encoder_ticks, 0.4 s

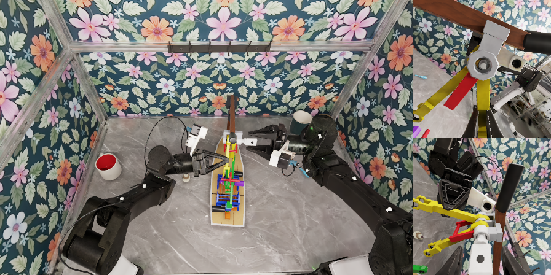R joints 14 82 61 22 -70 -65, 323 -66 347, 11 99 -1, 42 -4 91, 45. L joints -22 90 47 63 65 -63, 289 16 304, 1 -99 12, -70 8 71, 11. Camera -107 72 900, 63 -1 -78, -1 -100 0
2202,2984,2744,2298,1246,1307,45,1793,3072,2579,2763,2784,1333,11

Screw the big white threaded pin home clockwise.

2202,2984,2744,2298,1245,1307,9,1793,3072,2579,2763,2784,1333,0
